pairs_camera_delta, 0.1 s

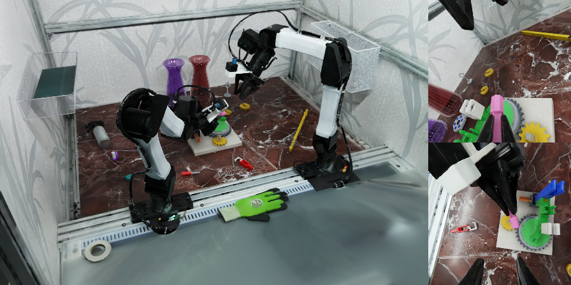R 92 -177 1284, -50 82 29, -48 -54 70, 34. L 14 -100 1315, 63 -25 73, 53 83 -17, 9. Camera 861, 0 -80 -60

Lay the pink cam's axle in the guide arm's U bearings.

R: position x=+0 y=+0 z=+0 rotation rx=-0.1 ry=+0.1 rz=+0.1 grip=-1 | L: position x=+16 y=-31 z=-25 rotation rx=+11.2 ry=+5.3 rz=+0.8 grip=-9
